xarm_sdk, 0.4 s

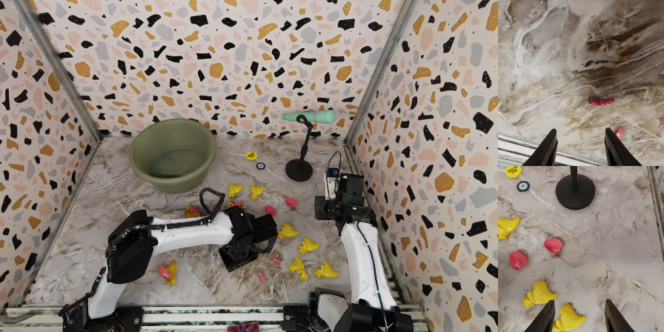R 285 -343 165, 63 0 -78, 0 -100 0, 48. L 144 -71 54, -1 1 -100, 44 -90 -1, 45. Camera -161 -72 876, 65 -4 -76, -2 -100 3
right.set_servo_cartesian([285.3, -342.9, 165.5, -179.8, -38.8, -0.1])
right.set_gripper_position(439)
left.set_servo_cartesian([143.9, -71.0, 54.0, -179.3, 0.3, 26.3])
left.set_gripper_position(412)

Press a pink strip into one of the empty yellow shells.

right.set_gripper_position(445)
left.set_servo_cartesian([158.5, -87.1, 33.3, -180.3, 0.3, 26.3])
left.set_gripper_position(403)
